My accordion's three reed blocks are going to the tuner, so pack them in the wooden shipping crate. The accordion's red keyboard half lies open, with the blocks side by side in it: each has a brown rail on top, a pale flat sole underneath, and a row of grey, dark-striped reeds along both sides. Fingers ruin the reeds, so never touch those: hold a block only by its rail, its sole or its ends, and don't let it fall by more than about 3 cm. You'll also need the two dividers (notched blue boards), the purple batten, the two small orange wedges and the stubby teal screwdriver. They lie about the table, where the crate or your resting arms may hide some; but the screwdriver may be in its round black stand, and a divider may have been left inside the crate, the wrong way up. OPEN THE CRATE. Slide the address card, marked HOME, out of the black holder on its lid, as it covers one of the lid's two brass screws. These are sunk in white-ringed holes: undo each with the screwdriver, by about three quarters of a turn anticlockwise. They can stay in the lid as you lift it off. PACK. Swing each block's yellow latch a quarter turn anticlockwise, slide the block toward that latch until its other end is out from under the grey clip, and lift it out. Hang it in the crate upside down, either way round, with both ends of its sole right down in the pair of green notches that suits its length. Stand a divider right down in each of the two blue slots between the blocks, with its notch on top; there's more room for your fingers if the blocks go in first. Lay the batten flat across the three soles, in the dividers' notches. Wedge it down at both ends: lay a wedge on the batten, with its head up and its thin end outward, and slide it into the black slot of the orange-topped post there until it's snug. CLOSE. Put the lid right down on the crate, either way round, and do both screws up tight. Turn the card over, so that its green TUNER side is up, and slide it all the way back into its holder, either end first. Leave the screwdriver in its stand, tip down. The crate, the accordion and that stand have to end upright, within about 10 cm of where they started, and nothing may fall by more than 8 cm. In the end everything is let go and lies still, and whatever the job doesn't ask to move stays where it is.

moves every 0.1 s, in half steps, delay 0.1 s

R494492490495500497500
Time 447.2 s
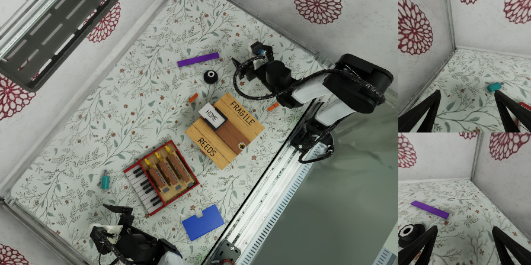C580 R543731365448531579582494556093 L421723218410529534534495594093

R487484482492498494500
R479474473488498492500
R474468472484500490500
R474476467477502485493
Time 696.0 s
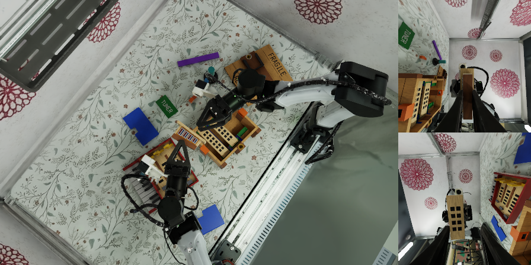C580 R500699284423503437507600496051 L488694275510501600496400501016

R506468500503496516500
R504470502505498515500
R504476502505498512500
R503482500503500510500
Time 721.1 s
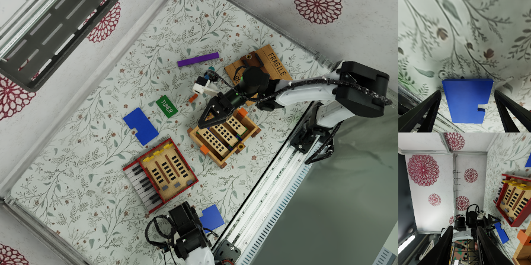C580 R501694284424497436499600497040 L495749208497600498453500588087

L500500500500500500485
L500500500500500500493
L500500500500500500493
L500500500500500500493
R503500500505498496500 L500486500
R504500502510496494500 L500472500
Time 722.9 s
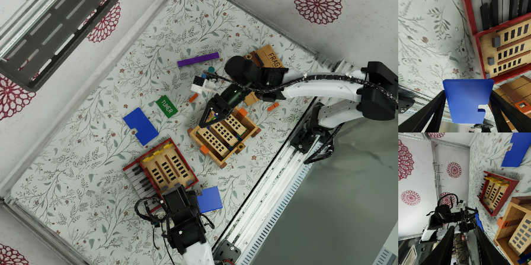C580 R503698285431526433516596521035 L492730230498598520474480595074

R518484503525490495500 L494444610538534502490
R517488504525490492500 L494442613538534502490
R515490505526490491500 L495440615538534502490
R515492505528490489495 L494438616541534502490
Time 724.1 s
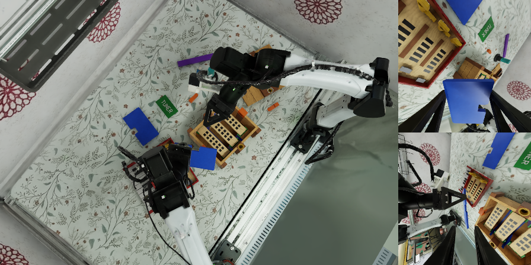C580 R508696289448561440526578557031 L487714269513584553510446584074

R513496500512494492500 L501444575534524503490
R510492497510494497500 L502448567531522502490
R507490496506494498500 L501452557528518502490
R505488496504496499500 L502454554525516502490
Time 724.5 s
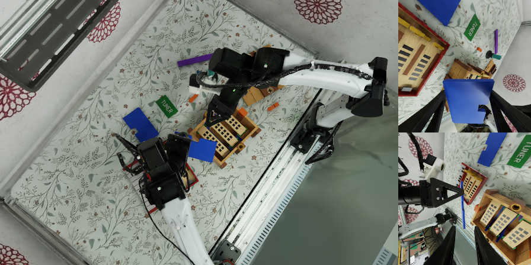C580 R510698289452567443528573562031 L487711276518580558516440578074

R503486497 L500456550525514502490
R502486496 L500456550525514502490
R502488496 L499456548524514503490
R500492497 L499456551524514503490
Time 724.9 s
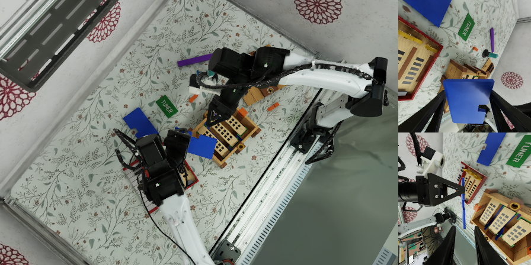C580 R510697289453568444528572563031 L487710279520578560518437576074

R502496499 L499456548524514503490
L500460540523512502490
L503464534520510502490
L500464531520508502490
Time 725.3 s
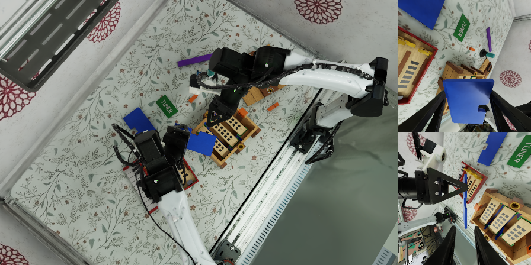C580 R510696289453568444528572564031 L487708281521576561520436574074

L500464531520508502490
L500464531520508502490
L499470527518506503490
L498480520513504502490
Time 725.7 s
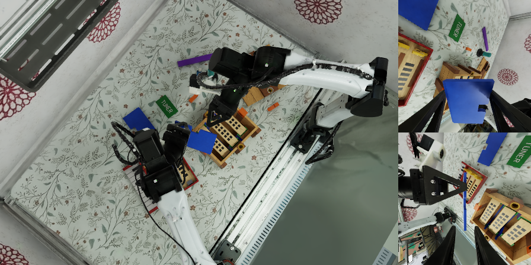C580 R510696289453568444528572564031 L487706284523574564522432570074

L501490510507502502490
L501496504
hold
hold
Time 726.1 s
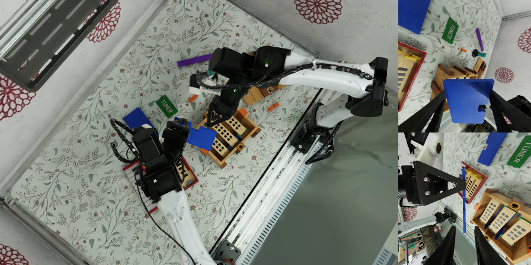C580 R510696289453568444528572564031 L487704286523571567523429567074

hold
hold
R492508491500498503494
R485514486500498503494
R484518485
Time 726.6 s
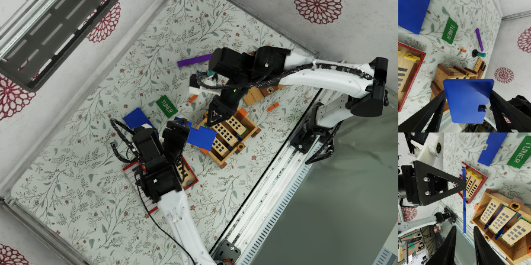C580 R510696289453568443527572564027 L487704286523571567523429567074

R485526486
R488532489
R489534491500502497500
R489532491
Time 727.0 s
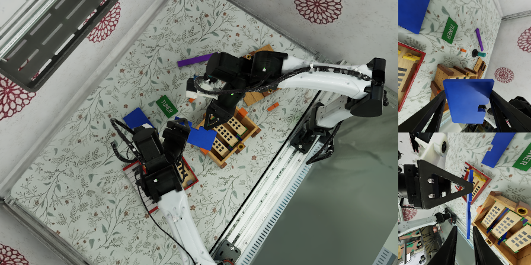C580 R508697286452567443524573564025 L487704286523571567523429567074

R488532492
R488534492
R492532497502504496500
R494528500502504493500
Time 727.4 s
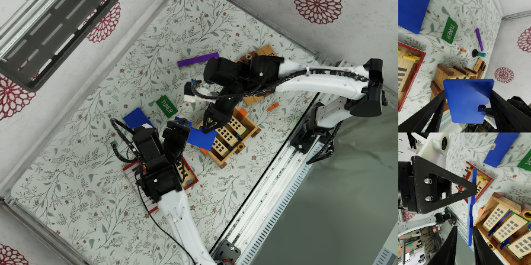C580 R506698284452566442523573564025 L487704286523571567524429567074

R496526501502504493500
R497526500502504493500
R498524501500504494500
R498524501502502496500
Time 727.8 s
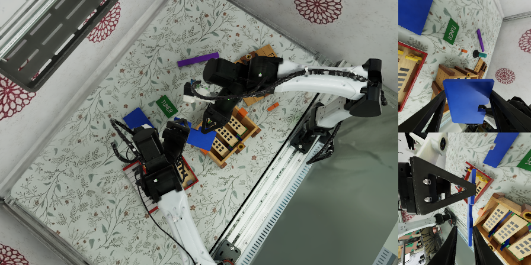C580 R506699284452566442523573564025 L487705285522571566524430567074

R498522501
R500520500 L503496500
R501518502 L504494502
R501516502 L505494503
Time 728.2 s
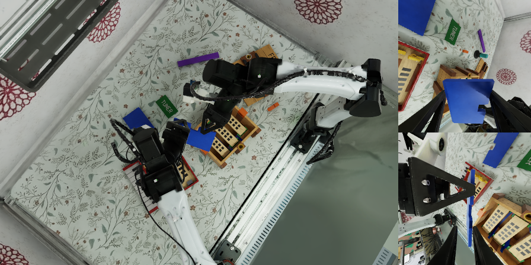C580 R505700284452566442523573564025 L486705285521572566524431568074

R503514503 L505492503
R503510503 L504490505
L500492503
R500482500 L494498500
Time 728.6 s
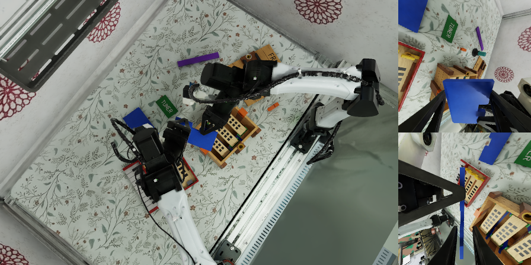C580 R506704284454569444527571565025 L488704286525570567523429566074

R502476499 L492502497
R502476499 L492502497
R502476499 L492502497
R502478499 L492502497
R500478497 L493502498
R500484497 L495500497
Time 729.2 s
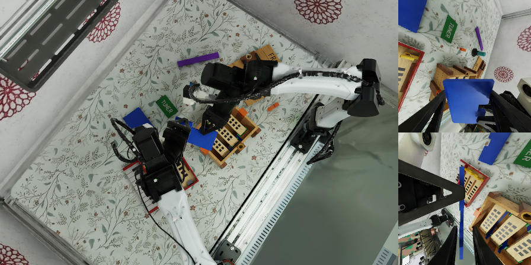C580 R506704284454569444526571565025 L487704286524570567523429566074

R499488496 L497500497
R500496497
hold
hold
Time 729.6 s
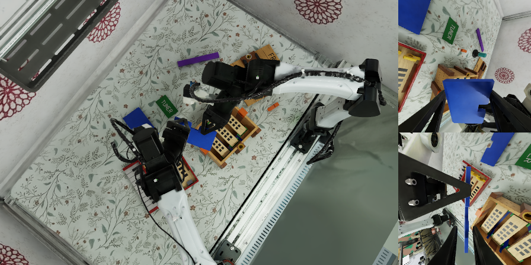C580 R506702284453568443525572565025 L487705286523571567523429567074

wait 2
R500504500
R498508501 L500496500
R498508501 L500496500
R498506501 L500496500
R498508501 L500496500
R498508501
R498508501
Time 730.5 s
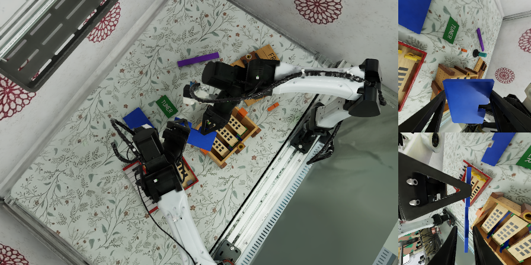C580 R506702284453567443525572565025 L487705285523571567523430567074

R498508501
R498506501
R498508501
R500508500
R500508500
R500506500
R500504500
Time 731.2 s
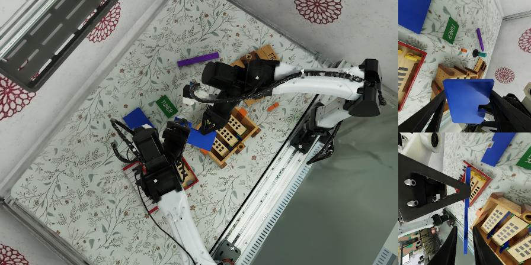C580 R506702284453567443524572565025 L487704285523571567523430567074

hold
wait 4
R500502500500500497475
R500502500500500497475
R500502500500500497492
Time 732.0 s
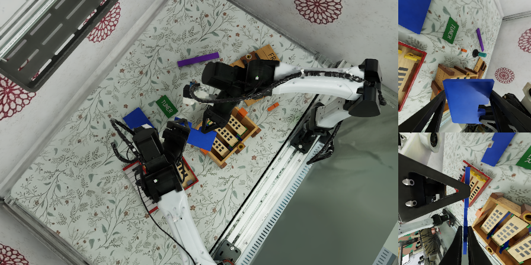C580 R506702284453567443524572565007 L487704285523571567523430567074

R500502500499500498495
R500502500499500498495
R500502500499500498495
hold
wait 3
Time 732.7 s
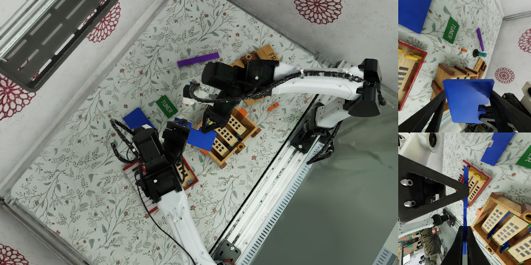C580 R506702284453567443525572564005 L487704285523571566523430567074

L500500503500502500516
L500500503500502500516
L500500503500502500512
R500492500 L502506499
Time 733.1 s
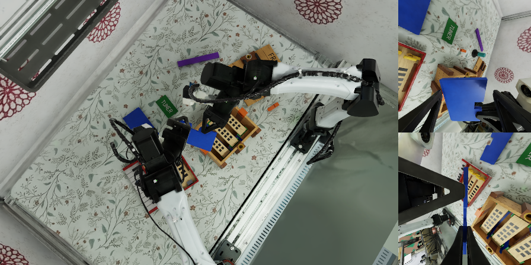C580 R506704284454568442526572564005 L487703286523571567524429566088

R500490500 L502510499
R500490500 L502510499
R498490501 L494496484
R498490501 L490482469
R500490500 L471498472491506511500
